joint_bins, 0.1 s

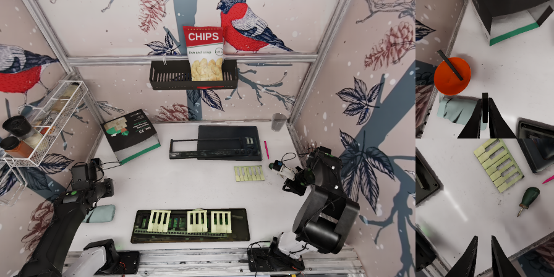R joints -30 85 61 -65 -20 -86, 249 -385 112, 19 28 -94, 82 -57 0, 20. L joints 10 53 36 -35 -4 1, 254 365 130, 57 19 -80, 21 -97 -8, 8. Camera -131 -52 874, 65 -1 -76, -2 -100 0

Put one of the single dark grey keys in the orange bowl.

128 128 128 128 128 128 56 134 133 129 134 130 127 9
